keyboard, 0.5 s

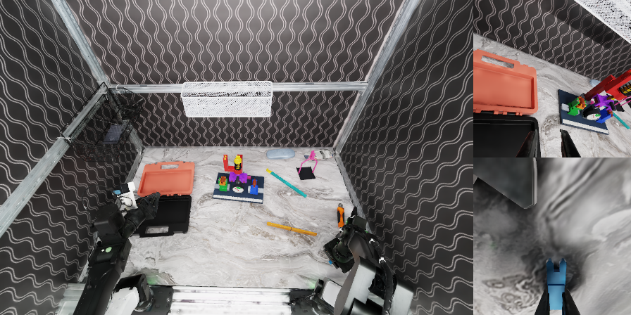R 349 857 211, 0 100 0, 46 0 -89, 12. L -321 649 384, 29 27 92, 85 -51 -12, 24. Camera 870, -2 75 66, 100 3 0

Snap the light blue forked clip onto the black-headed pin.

R> a22 r27 k1 q3 j1 x12
